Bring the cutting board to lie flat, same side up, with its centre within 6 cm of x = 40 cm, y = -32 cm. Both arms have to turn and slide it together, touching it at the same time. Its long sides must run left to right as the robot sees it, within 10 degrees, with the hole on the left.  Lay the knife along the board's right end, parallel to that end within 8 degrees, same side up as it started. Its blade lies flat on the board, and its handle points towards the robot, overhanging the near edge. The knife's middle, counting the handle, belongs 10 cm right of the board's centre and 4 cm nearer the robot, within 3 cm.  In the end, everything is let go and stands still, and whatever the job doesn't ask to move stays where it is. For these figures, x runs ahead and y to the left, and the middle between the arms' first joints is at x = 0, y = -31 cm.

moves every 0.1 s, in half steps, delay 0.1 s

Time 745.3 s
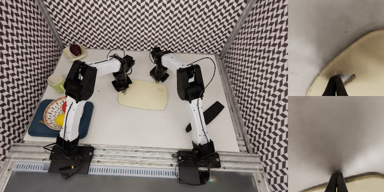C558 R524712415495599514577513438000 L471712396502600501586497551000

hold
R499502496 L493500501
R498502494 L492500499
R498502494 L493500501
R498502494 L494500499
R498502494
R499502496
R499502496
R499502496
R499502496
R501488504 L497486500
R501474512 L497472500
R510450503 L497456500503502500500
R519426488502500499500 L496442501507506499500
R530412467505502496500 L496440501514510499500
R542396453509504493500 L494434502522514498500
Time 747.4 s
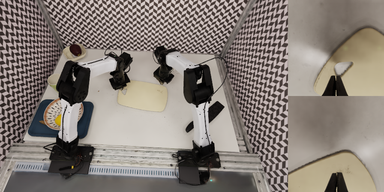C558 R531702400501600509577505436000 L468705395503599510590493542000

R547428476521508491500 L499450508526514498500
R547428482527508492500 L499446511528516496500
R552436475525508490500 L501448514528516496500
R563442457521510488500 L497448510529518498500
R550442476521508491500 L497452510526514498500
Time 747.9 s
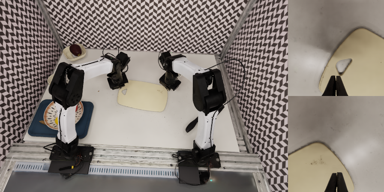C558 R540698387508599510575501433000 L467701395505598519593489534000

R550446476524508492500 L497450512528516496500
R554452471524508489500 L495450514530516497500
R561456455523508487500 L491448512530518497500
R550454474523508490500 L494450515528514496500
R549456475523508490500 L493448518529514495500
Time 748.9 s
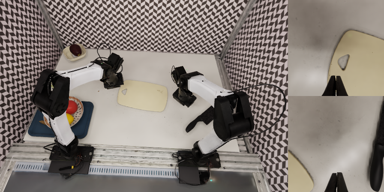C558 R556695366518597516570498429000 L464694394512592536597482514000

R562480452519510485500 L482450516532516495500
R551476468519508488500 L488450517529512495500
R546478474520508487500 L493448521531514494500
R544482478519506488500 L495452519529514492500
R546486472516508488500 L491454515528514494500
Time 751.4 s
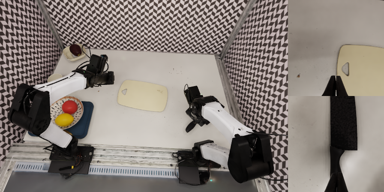C558 R573698346533591524564498423000 L457682398525576560597478487000

R499496506
hold
hold
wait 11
R475488504495494504500 L513510500488500504500
R453476508491488507500 L527516499476498508500
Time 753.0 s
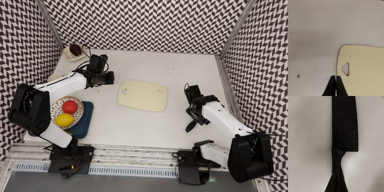C558 R573697347533591525564499423000 L457682397525576560597478487000

R430468514486482511500 L534520501471498512500
R416472509483482513500 L535520496470498510500
R419480500479484512500 L525524486473496511500
R418488495477484513500 L518528484471494512500
R418494495476486511500 L518530484473494514500
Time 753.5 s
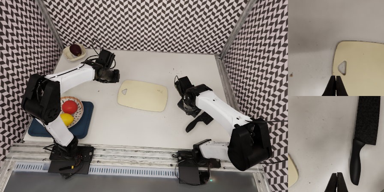C558 R559690354523594526574500433000 L462686399521586547598481490000

R415496498476484511500 L519528488473494514500
R412504497476484511500 L517528487473496514500
R412508497477484513500 L515530486473496514500
R412512497477484513500 L513530485471496515500
R413522499476484511500 L514532482471496515500
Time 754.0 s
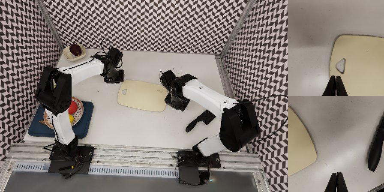C558 R540689358513598517583499445000 L466692400514594531599487494000

R413530499476482511500 L515532481471496515500
R415538498476482511500 L516532478471496515500
R442528494482486509500 L508522478479496512500
R448530495485486509500 L508520478479496512500
R455532494486486508500 L507520477476498511500
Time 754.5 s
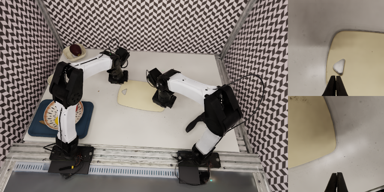C558 R527693360507599508588498453000 L469697400509598520600492496000

R452538497486486508500 L512520483477498510500
R456538496488486507500 L511524479477498510500
R466530496489490506500 L508518474480498510500
R474524495492490506500 L509516475482498509500
R477524493491492505500 L510514477483498508500
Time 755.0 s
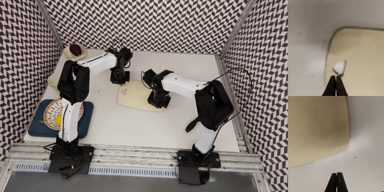C558 R521698361503600504591499459000 L470701400504599511600496498000

R480526490491492505500 L508514478483498508500
R480526490490492503500 L507516477482498509500
R483526491492492503500 L507516477482498509500
R483526491492492503500 L507516477482498509500
R484522489492494503500 L506514475483500508500
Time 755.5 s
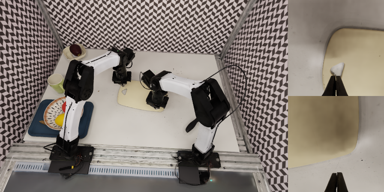C558 R518701362500600502592501462000 L471703400501600505600499498000

R489520486491494502500 L504508476486500505500
R492516486492496499500 L503504478489500506500
R493514485492496499500 L504502479491500505500
R495512486492496499500 L504504482492500503500
R495512486493496498500 L502506480492500503500
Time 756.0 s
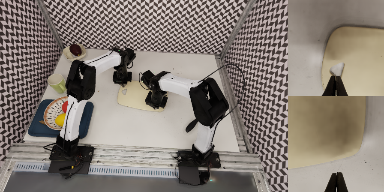C558 R517703362499600501593501463000 L472703400500600502600500498000

R496508488494498499500 L504506482494498505500
R498504491 L502504486
R501502494 L499502493
R504502495
R505502496 L498498504
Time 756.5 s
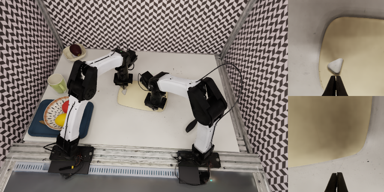C558 R516704361499600499593501464000 L473704397499600498600501498000

R503502498 L498498504
R503502498 L498498504
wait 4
R501510492500498500500 L497508500
R499520483 L496522495
R499530483500496500500 L496532495
R494532489 L495536494
R491526502 L500528500
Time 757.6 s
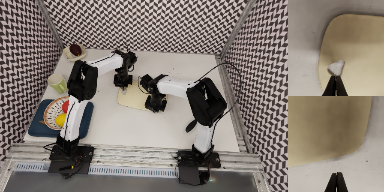C558 R517707357500600497594499466000 L472708396498600497600502499000

R494524505 L501526502
R494522505 L498526501
R495520504 L497526500
R495520504 L499526498
R497520502 L499526498
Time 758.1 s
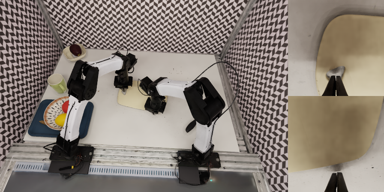C558 R517711358500600498594499466000 L472710397499600499600501499000

R498520507 L491532495
R497520510503502500500 L485536494495500504500
R499520516 L480538490495500506500
R502522522504504499500 L477536493496500508500
R503524523506504498500 L467540490494498512500
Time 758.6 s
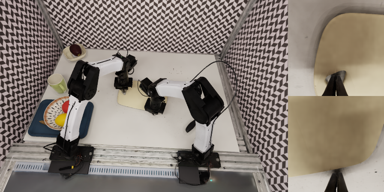C558 R517712358500600498594499466000 L472712396499600499600501499000

R504526528508504497500 L459544486491498515500
R506526528508504497500 L460542481491498515500
R506524528506504498500 L462542477491498512500
R509522538509508498500 L457540480493498513500
R512520551510510497500 L452538481492496516500
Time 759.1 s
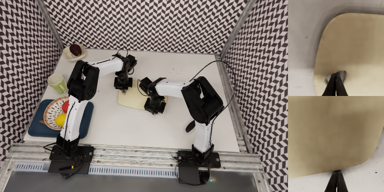C558 R517712359500600497594499465000 L472712396500600500600500499000

R515518562512512496500 L448538482491496517500
R517518568512514496500 L444536483491496517500
R520518568512514496500 L445534484491496517500
R524518573515514496500 L447532483491496517500
R521518570515514496500 L450532481491496517500
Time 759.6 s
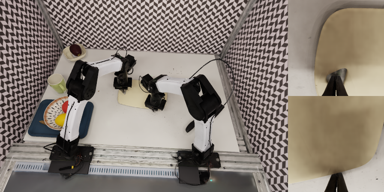C558 R517712364499600498592500461000 L471712397500600500600500500000

R521518560512512496500 L456528479489498516500
R517522545509508495500 L460528478491498515500
R516518543509508495500 L462528477491498515500
R515518539509508495500 L462528477491498515500
R515520539509508495500 L466526476490500513500
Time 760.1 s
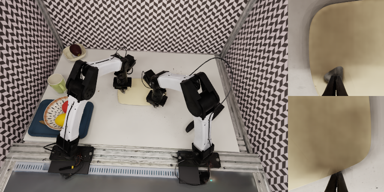C558 R519713370499600499590501455000 L471712397500600500600500500000

R516520541506508495500 L472526474490500510500
R517520542506508495500 L476526473489500509500
R516524541506508495500 L478526472489500509500
R516524533506506495500 L478526472489500509500
R514522527506504495500 L479526473489500509500
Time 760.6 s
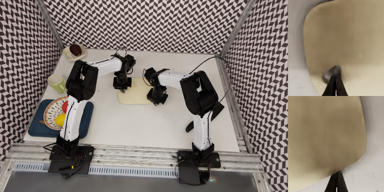C558 R520713373499600499588500453000 L471712397500600500600500500000

R513522523506504495500 L478526472489500509500
R513522523506504495500 L479524473489500509500
R500500500500500500500 L500500500500500500500
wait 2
R499500506
R498500504
R499500506
R498500504
R498500504
R498500504
R498500504
R498500504
R498500504
R499486496 L497484502
R500472487 L493468508
R512450483504502499500 L493452508506500498500
R524428479506506498500 L492442506512502496500
R548414470509512493500 L488440501518502494500
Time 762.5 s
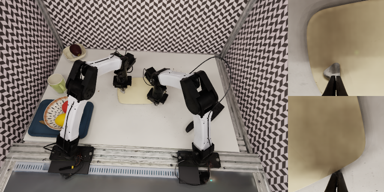C558 R520711373499600499588501453000 L471710397500600501600500500000

R566414461513516487500 L487430503527502489500
R580426456512518483500 L490430510533504487500
R590442453514520482500 L491436517536504487500
R596452454514522482500 L492442522537504486500
R600458453515522481500 L489446521537504486500
